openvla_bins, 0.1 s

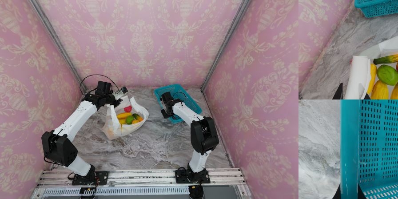R 140 109 928, 3 31 95, 90 -43 11, 12. L -196 -3 836, 35 -2 93, 53 83 -18, 21. Camera 880, 0 -63 -77

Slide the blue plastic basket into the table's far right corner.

133 128 129 128 132 132 0 124 129 128 125 128 122 0
